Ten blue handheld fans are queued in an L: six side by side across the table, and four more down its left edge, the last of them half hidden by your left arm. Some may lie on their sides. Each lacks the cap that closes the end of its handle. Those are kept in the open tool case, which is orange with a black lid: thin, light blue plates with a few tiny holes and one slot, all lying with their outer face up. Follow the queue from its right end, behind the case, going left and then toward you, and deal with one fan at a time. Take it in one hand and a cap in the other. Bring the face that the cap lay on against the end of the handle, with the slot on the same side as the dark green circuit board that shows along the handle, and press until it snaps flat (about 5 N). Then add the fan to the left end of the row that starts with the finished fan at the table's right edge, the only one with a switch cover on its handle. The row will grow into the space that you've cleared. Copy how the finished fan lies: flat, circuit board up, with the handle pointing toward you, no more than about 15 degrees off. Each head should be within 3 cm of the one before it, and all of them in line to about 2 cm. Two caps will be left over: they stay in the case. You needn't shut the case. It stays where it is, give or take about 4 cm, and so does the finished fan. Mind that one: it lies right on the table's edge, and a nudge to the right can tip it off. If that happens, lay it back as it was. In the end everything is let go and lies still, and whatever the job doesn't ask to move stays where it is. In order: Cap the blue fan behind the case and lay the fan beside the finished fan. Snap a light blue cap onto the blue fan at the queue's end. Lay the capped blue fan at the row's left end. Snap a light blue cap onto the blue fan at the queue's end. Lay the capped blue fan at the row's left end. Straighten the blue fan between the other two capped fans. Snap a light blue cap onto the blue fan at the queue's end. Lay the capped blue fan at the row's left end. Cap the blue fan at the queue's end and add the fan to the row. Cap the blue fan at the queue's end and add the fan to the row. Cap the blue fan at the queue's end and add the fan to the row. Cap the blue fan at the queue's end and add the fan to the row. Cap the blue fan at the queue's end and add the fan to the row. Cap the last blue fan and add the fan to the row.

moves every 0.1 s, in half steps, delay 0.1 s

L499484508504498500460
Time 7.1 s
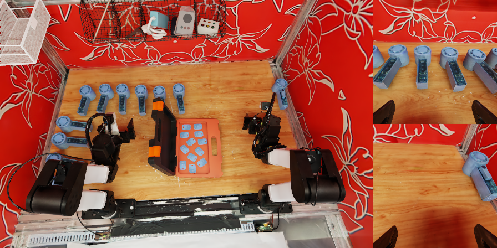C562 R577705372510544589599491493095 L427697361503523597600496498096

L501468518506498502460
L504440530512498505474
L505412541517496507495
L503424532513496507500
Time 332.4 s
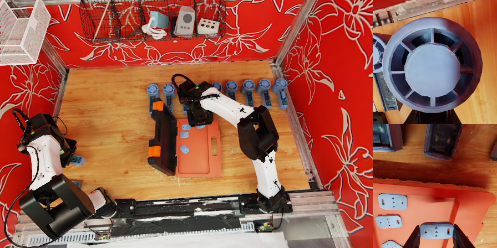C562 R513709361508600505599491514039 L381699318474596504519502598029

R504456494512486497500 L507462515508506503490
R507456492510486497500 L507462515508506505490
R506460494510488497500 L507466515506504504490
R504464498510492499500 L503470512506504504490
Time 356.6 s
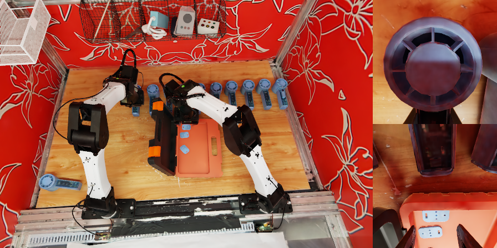C562 R497713364500600500600500499050 L436716395498595532600501504038

L510506495
L508506495
L506506494
L505472490
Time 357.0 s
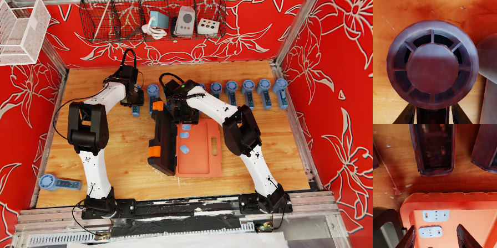C562 R497712364500600500600500499050 L437716395498595533600501504046

L503438484494502500500
L488410473492498499500
L474386468496496498500
L454394450498492496500
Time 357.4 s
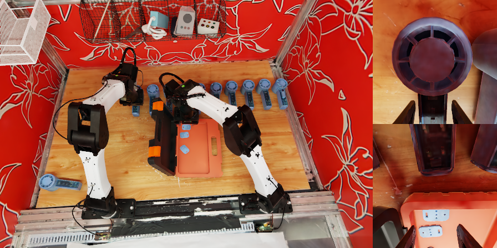C562 R497712364500600500600500499050 L437712393498596529600501503046

L437410439498488496500
L431434436496486498500
L433456429494488498530
L438468427494488498530
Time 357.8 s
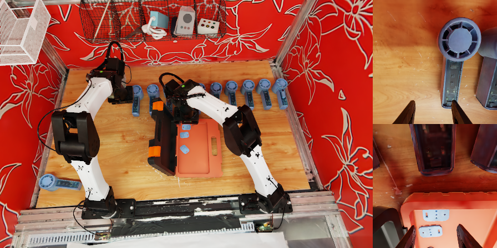C562 R497712364500600500600500499050 L428700386498596529600499510053

L441466429496488496517
L439460431500486496500
L441458431504486496500
L445464432504488496500
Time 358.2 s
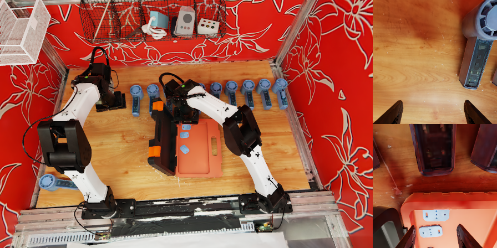C562 R497712364500600500600500499050 L418698376497597526598498518076

L445466430506486498500
L443470431506486498500
L445472433508486499500
L443472435512484499500
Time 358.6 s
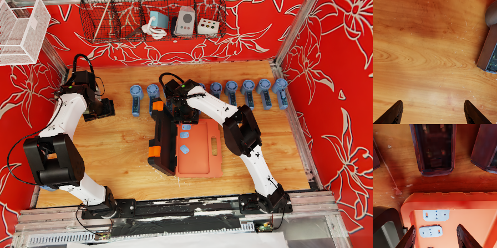C562 R497712364500600500600500499050 L409695365496596526596497526076

L445474433514482501500
L447476438514482501500
L447476440516482503500
L444478441518480505500
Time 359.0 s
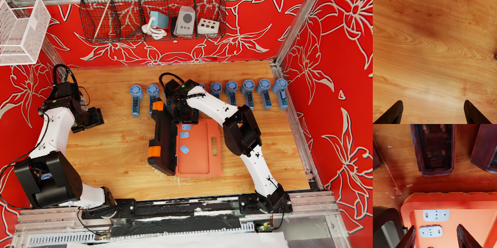C562 R497712364500600500600500499050 L399694353493595529593496536076

L447482440517480507500
L445480439519478510500
L442482441521476512500
L442484443521476514500
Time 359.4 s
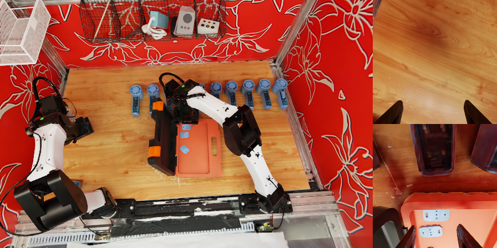C562 R497712364500600500600500499050 L390693342486593534588496548076

L442484443521476516500
L442482443521476518500
L440482441521474520500
L440482441520472522500
